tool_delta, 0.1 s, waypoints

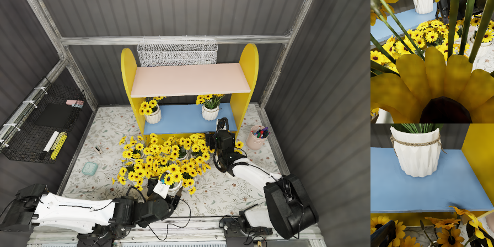R 153 716 511, 2 43 90, 100 -4 0, 92. L -68 706 261, 45 42 79, 85 7 -52, 88. Camera 879, -1 78 63, 100 2 0

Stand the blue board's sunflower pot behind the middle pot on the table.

R542489527506514501501 L466492497509507489484
